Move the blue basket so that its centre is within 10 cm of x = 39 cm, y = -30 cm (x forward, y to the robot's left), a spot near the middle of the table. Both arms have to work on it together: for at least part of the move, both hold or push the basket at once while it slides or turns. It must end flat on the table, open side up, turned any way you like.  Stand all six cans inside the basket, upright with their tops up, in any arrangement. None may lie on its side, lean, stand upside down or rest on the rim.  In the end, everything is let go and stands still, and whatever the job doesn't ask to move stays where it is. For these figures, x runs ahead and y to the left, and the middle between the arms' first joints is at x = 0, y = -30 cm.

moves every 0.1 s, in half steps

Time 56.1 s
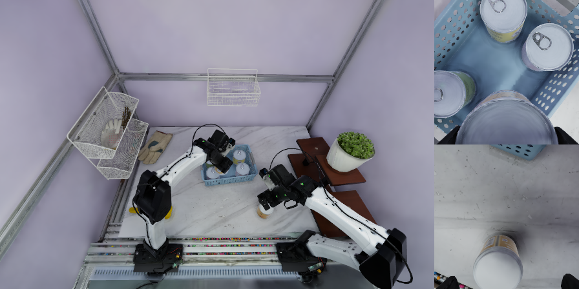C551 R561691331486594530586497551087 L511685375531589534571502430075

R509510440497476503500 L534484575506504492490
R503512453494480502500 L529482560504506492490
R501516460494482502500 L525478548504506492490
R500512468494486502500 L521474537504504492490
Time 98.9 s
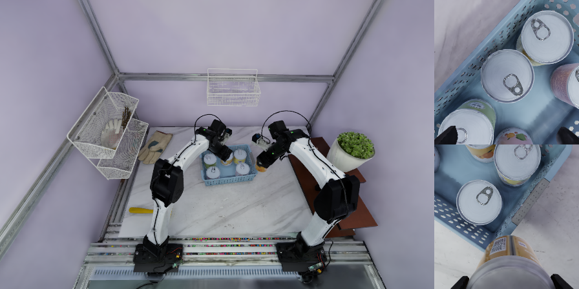C551 R557681375477594523570500571066 L508689392529590533577498436085

R439496508498500501490 L438448486514482497500
R437496509497500499490 L438458481513482495500
R422496514499498498490 L423468467512480498500
R433498508 L438458481514482497500
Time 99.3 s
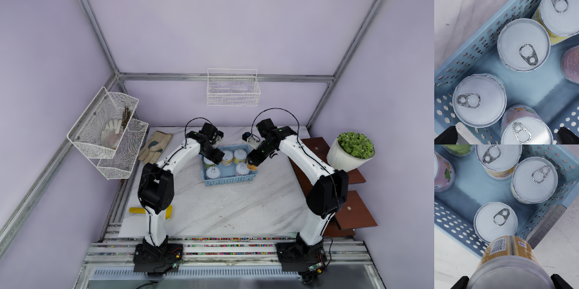C551 R546681377476594522568500573066 L498689386526590534581498441085

R432502506499498498490 L438454486518484496500
R433504508499500498490 L437458484516484497500
R422504514499500498490 L422468470512482498500
R436504510 L438464481514484497500
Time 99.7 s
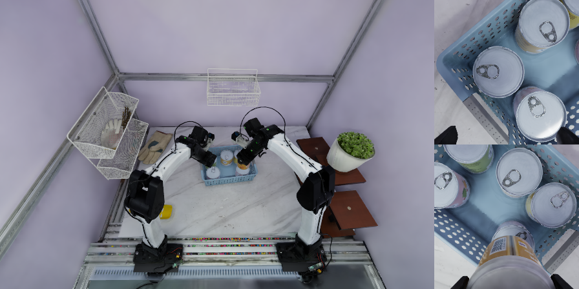C551 R534681378475594522566500575066 L488688381524590537585499447085

R439506506499498498490 L440464480514484497500
R447506506 L445468481514486497500
R448506508499500498490 L442476478512486498500
R449506505 L447474482512486498500
